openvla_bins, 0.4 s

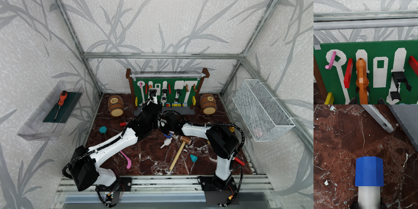R 28 161 947, -51 11 85, 47 -80 38, 21. L -25 -42 719, -1 -73 69, 100 2 4, 19. Camera 883, 1 -64 -77

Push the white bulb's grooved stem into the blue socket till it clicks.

162 110 146 129 135 150 0 132 146 134 116 134 135 182
